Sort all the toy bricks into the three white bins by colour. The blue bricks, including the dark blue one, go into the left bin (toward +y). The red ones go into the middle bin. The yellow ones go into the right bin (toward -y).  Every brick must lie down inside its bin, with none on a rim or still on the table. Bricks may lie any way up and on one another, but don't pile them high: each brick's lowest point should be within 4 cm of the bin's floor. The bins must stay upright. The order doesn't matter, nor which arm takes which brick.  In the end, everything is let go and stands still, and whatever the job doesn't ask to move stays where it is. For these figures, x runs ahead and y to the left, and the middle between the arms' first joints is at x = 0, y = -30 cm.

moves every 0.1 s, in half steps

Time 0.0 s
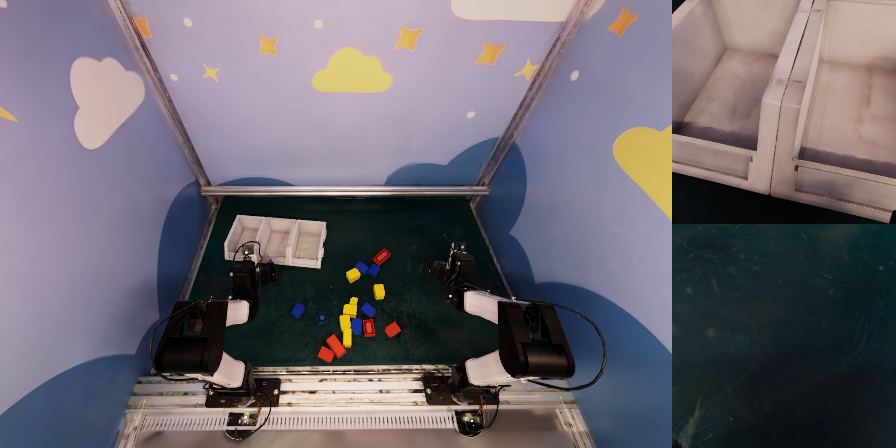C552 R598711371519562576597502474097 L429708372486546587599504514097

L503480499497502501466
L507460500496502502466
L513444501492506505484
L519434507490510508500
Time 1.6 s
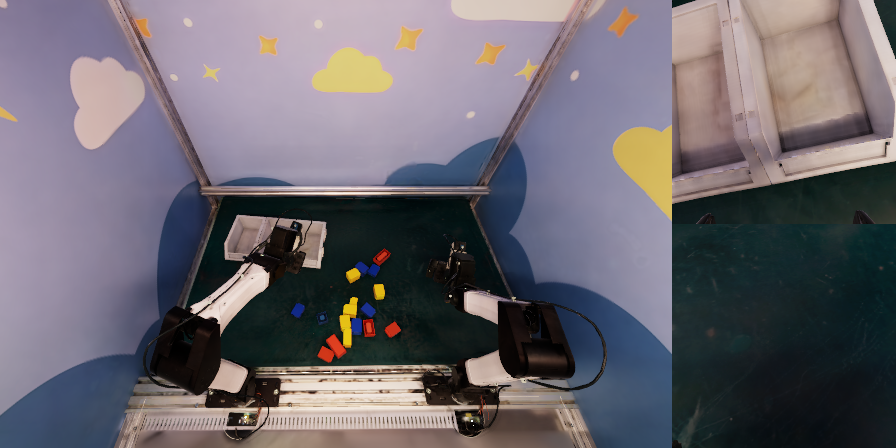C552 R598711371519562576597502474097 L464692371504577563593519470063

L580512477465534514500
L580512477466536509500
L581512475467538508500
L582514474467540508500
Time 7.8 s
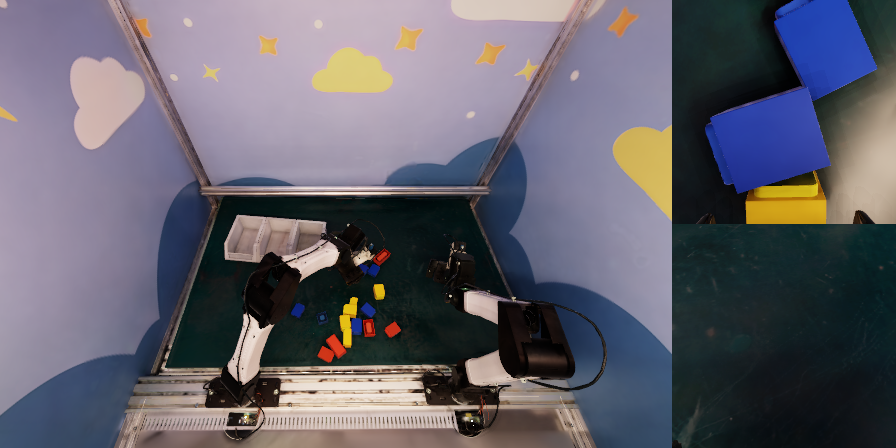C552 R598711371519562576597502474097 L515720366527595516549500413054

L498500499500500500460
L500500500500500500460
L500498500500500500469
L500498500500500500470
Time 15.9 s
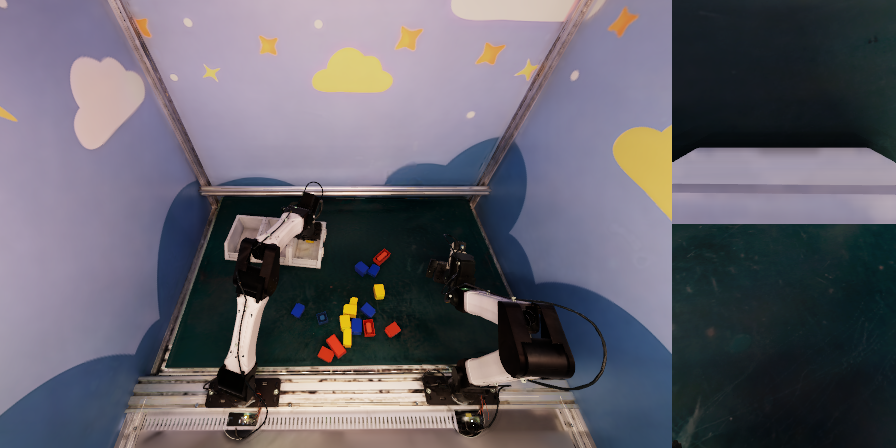C552 R598711371519562576597502474097 L474718409503592539600501490031

L500496500500500500509
L499468487500500500508
L499442476
L497400456
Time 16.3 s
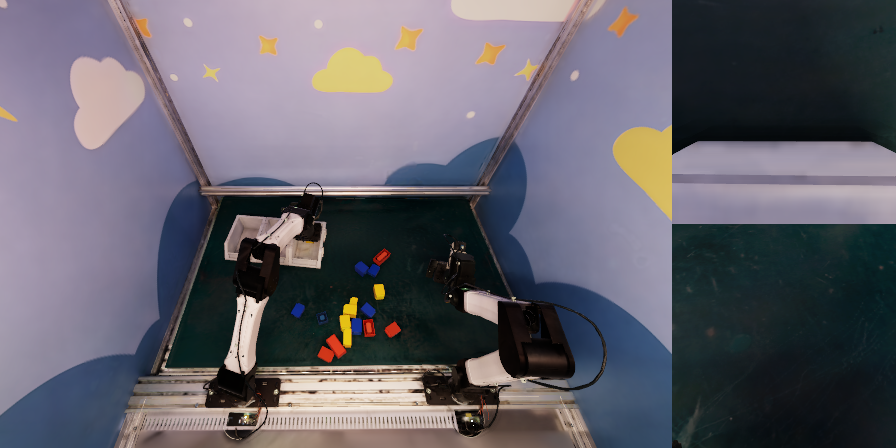C552 R598711371519562576597502474097 L474718407502593536600501491040

L496356443
L498364458507498497500
L515376450507498497500
L529404438501496498500
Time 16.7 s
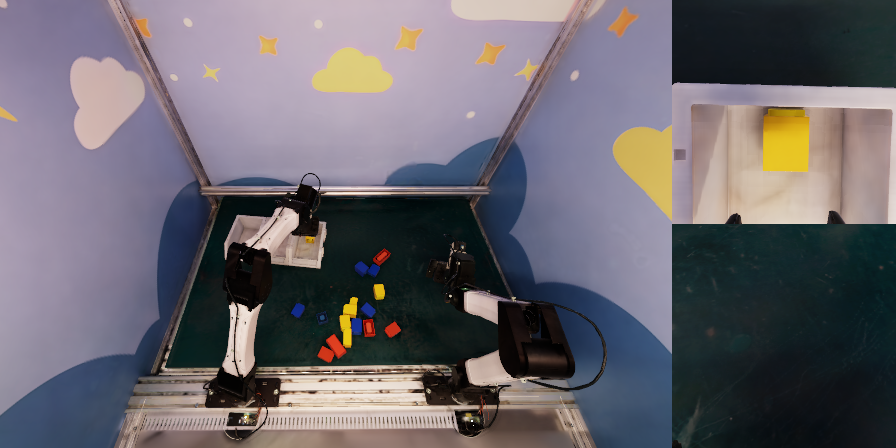C552 R598711371519562576597502474097 L474702401503592539600500492040

L545430424496494500500
L554440418496494500500
L556452422498492499500
L554462425500490500500
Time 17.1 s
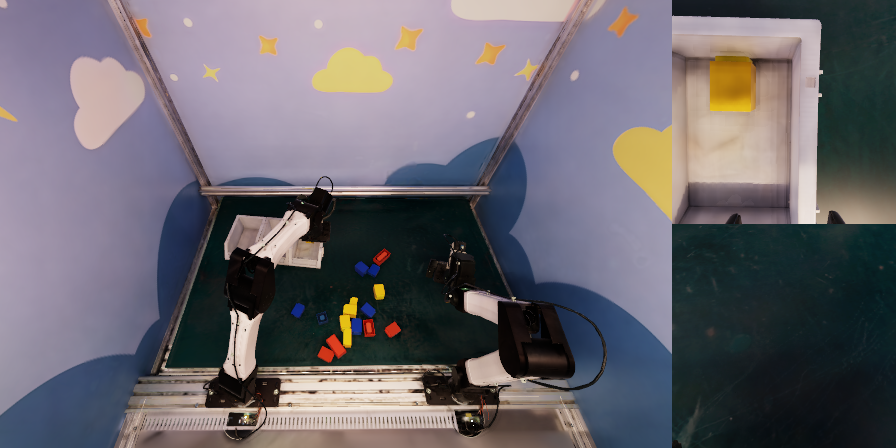C552 R598711371519562576597502474097 L484697390502593536600501492040

L554472432500488500500
L555476435501488498500
L555478438501488498500
L554478440501486498500
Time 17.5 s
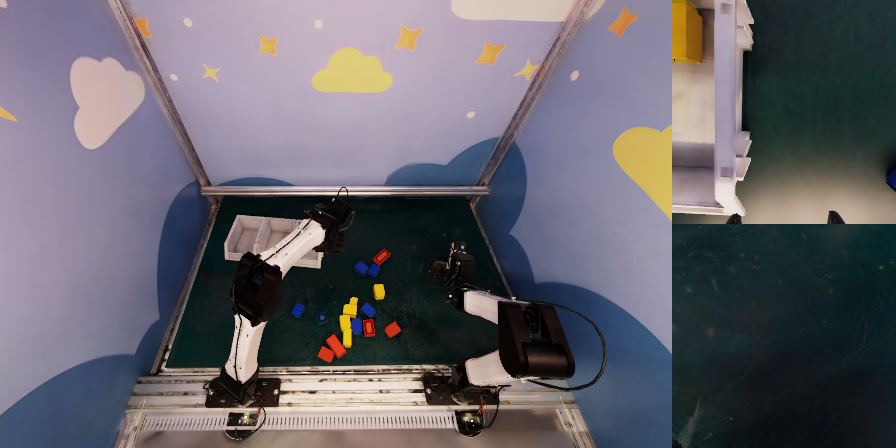C552 R598711371519562576597502474097 L496699380501594534600501495040

L555478442504486498500
L556480441503486499500
L556486441501486498500
L553488441500486500500
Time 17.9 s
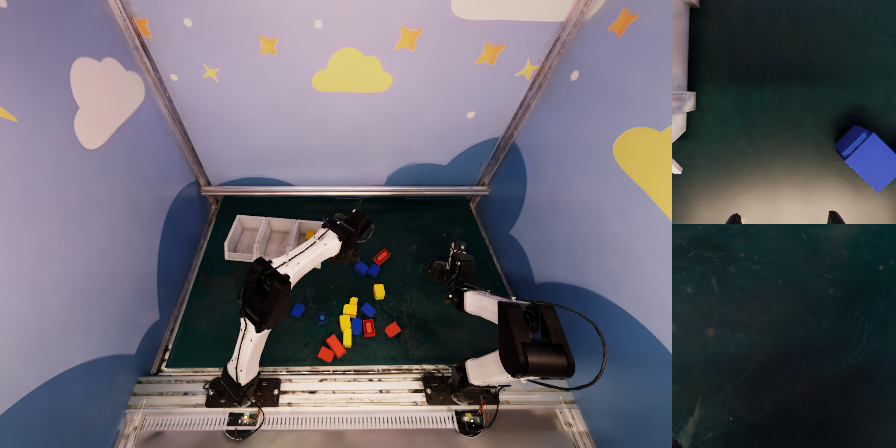C552 R598711371519562576597502474097 L507699371500594534600501498040

L554492444500486500500
L556496448500486500500
L558504449499486502500
L558510449496486502500
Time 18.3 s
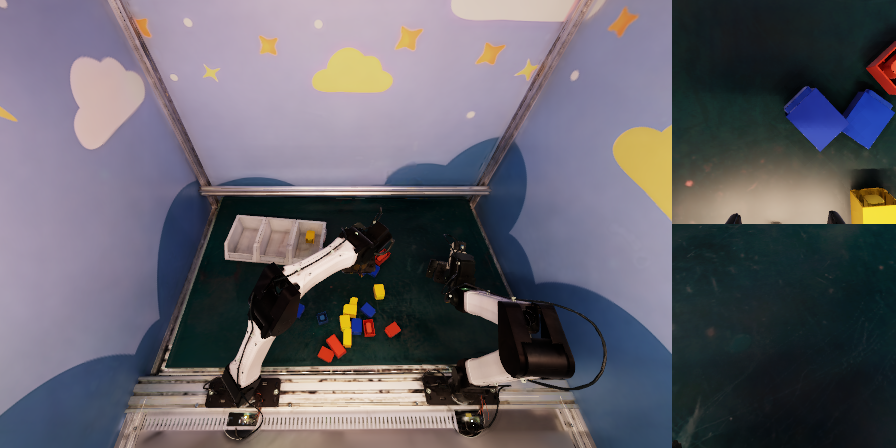C552 R598711371519562576597502474097 L519700362500594535600499502040

L556512448495486504500
L554510447497488505500
L549508448497488505500
L539506453497488505500
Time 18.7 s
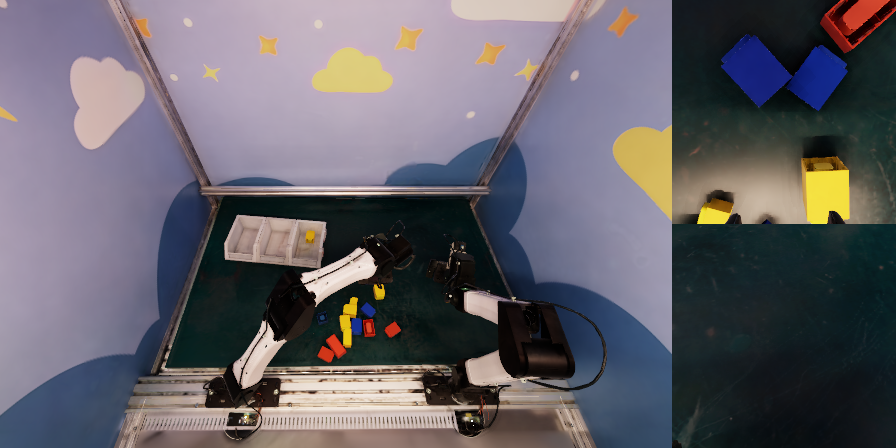C552 R598711371519562576597502474097 L530702354500594533600499505040

L529504461497488505500
L510502476499490506500
L506500480499492506500
L503500483499494506500
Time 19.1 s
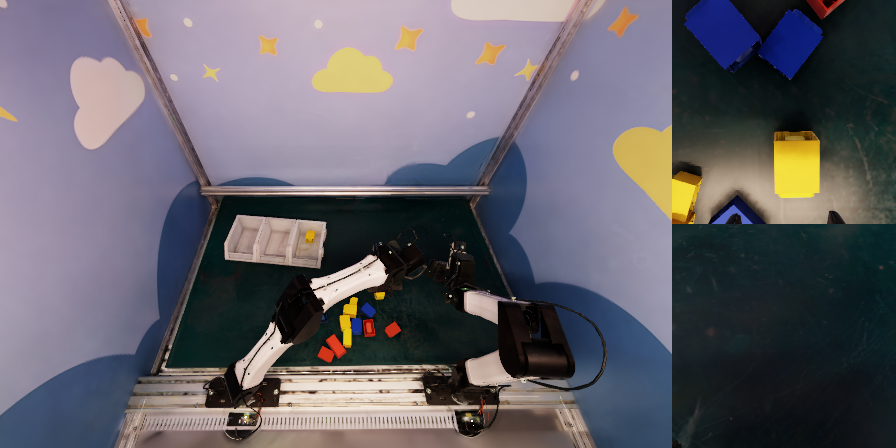C552 R598711371519562576597502474097 L535703349499595533600498508040

L507500485499494506500
L504500486499496506500
L504500482497498508500
L503500480497498508500
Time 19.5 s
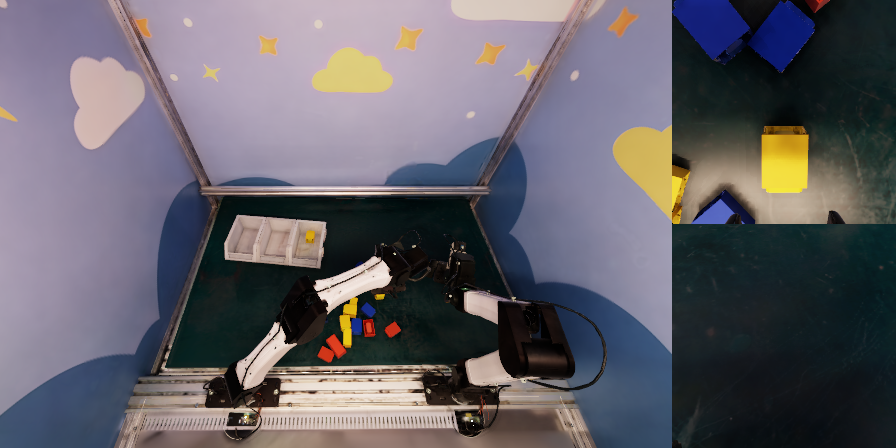C552 R598711371519562576597502474097 L538704348498595532599498510040

L503500483500498507500
L501500484500498507500
L497500489500498507500
L494498494499498506500
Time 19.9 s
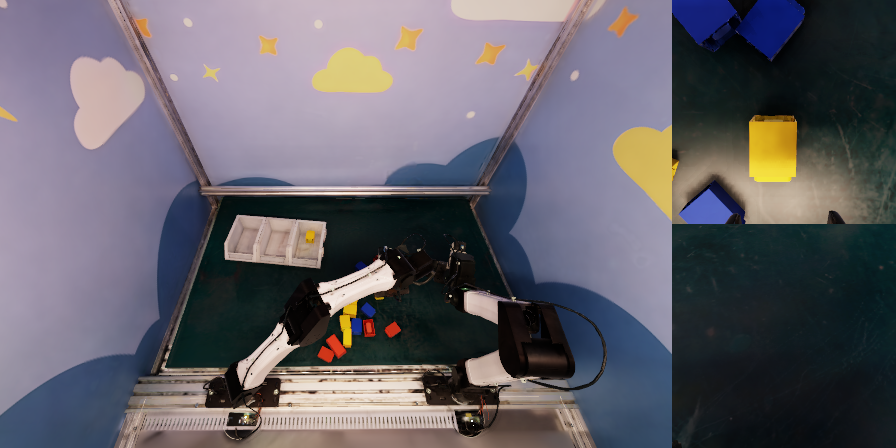C552 R598711371519562576597502474097 L540704346498595532599498510040

L490498496499498506500
L488496497499498506500
L490496496499498506500
L490496496499500506500
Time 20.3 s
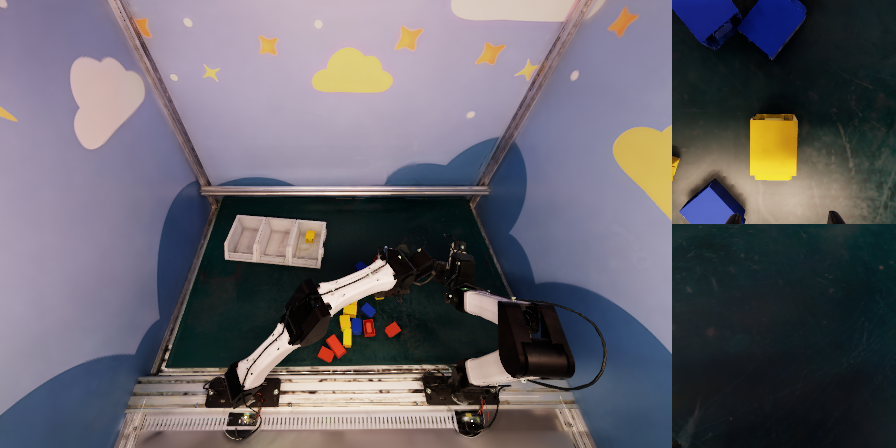C552 R598711371519562576597502474097 L540704346497595532599499511040

L490498496499500506500
L489500498
L494500499
hold
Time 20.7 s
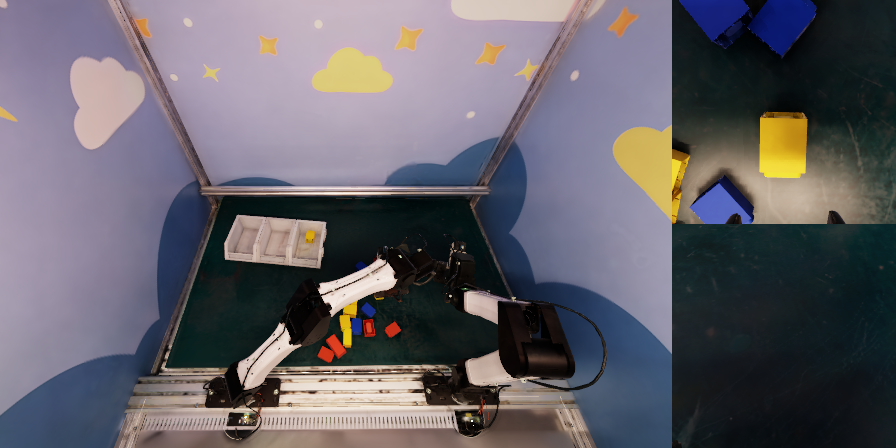C552 R598711371519562576597502474097 L538704345495595531599502511040

hold
hold
hold
L502522508501504498514
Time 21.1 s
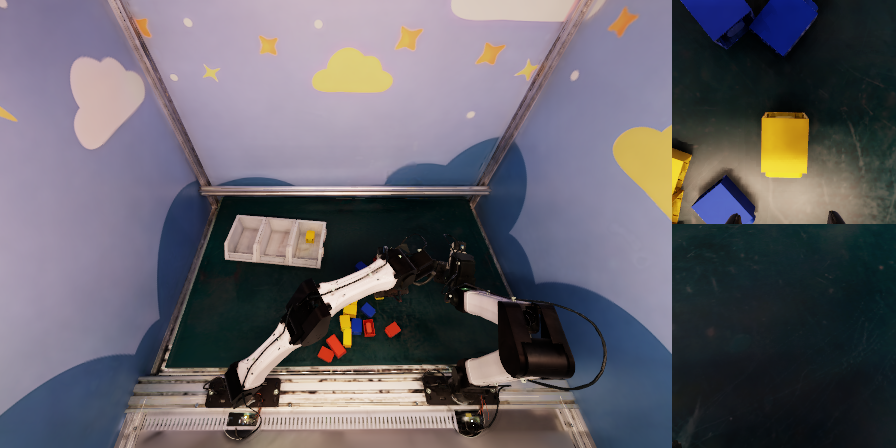C552 R598711371519562576597502474097 L538704345495595531599502511043

L500544514501506498514
L500544512500506500508
L503538514501506498500
L508530521503504495500
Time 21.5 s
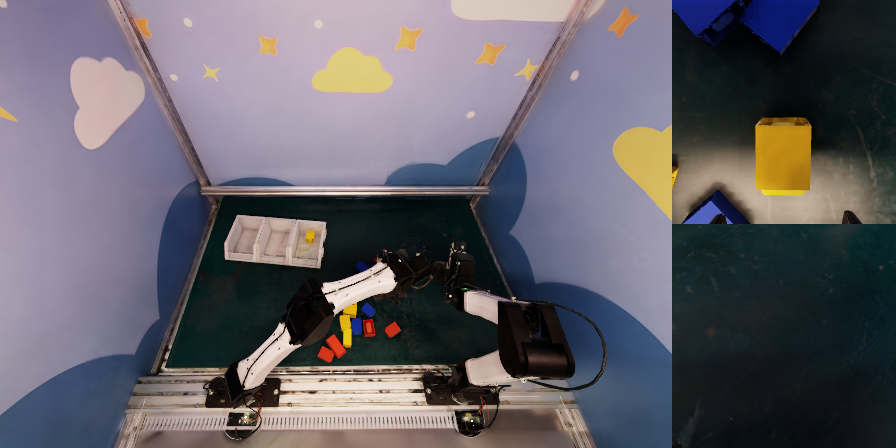C552 R598711371519562576597502474097 L539710346495595531600502509053

L502536520
L497540520
L497536517
L498534515
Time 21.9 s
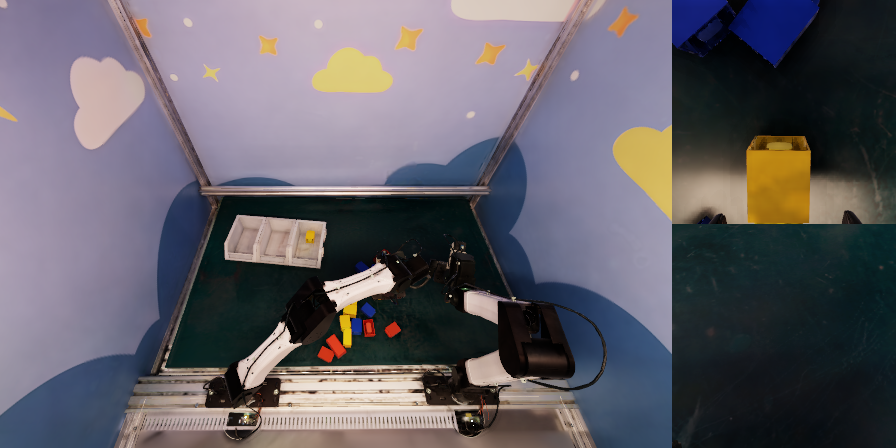C552 R598711371519562576597502474097 L539714348496595532600502509053

L497530512
L498528511
L496530510
L495530511
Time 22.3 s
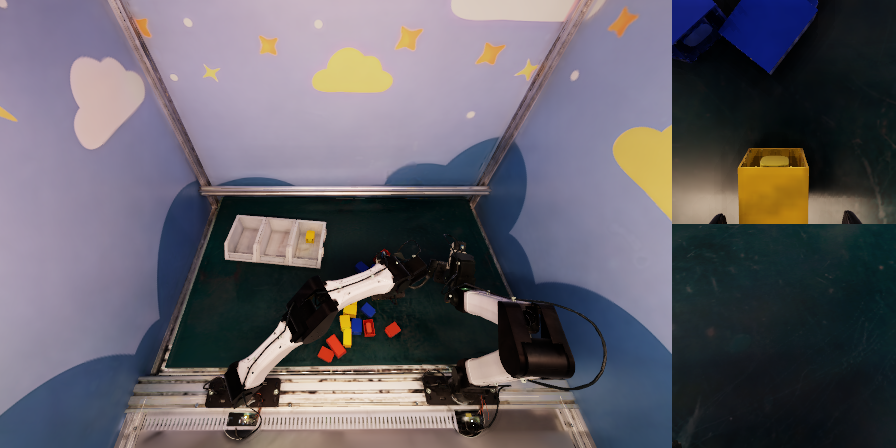C552 R598711371519562576597502474097 L539717349496594533600501509053

L495526508
L493520507
L494514506
L493512503
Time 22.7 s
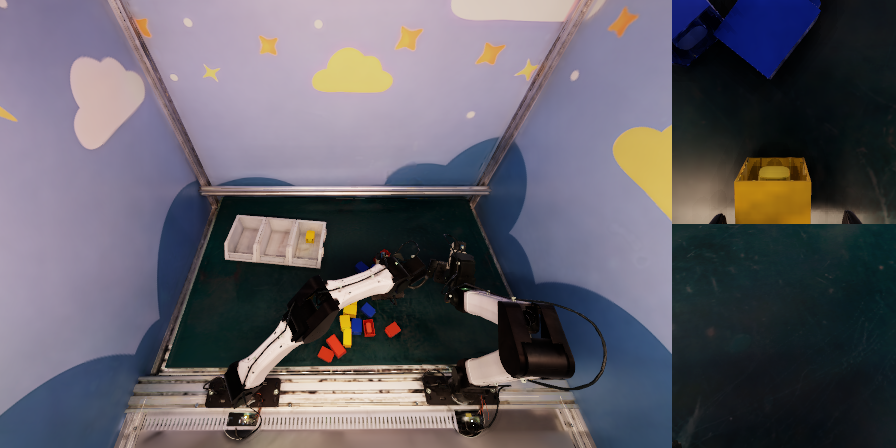C552 R598711371519562576597502474097 L539719350496594533600501509053

L493512503
L493512503
L496508502
hold
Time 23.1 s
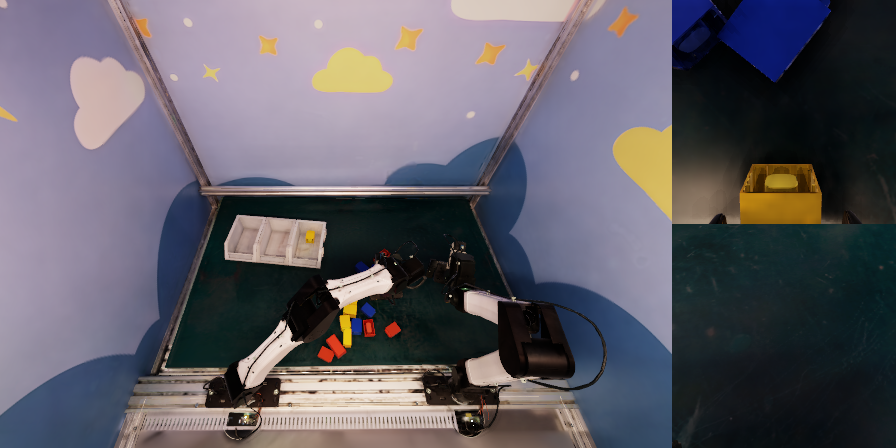C552 R598711371519562576597502474097 L538720350495595532600502509053

hold
hold
hold
hold
